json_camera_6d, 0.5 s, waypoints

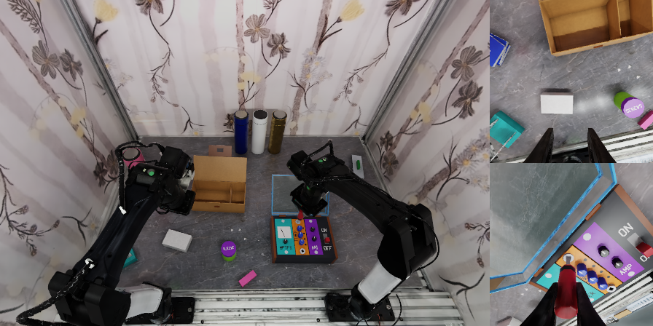R 198 164 825, -2 63 78, 64 60 -47, 20. L -191 134 749, 5 41 91, 97 21 -14, 35. Camera 882, 1 -62 -78
{"right": {"position": [0.198, 0.164, 0.825], "rotation": [0.767, -0.492, 0.413, 0.642, 0.605, -0.471], "gripper": 0.020}, "left": {"position": [-0.191, 0.134, 0.749], "rotation": [0.248, -0.886, 0.392, 0.968, 0.208, -0.143], "gripper": 0.035}}

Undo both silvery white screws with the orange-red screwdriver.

{"right": {"position": [0.197, 0.162, 0.826], "rotation": [0.304, -0.735, 0.606, 0.953, 0.240, -0.187], "gripper": 0.008}, "left": {"position": [-0.191, 0.134, 0.749], "rotation": [0.242, -0.886, 0.395, 0.969, 0.202, -0.140], "gripper": 0.035}}
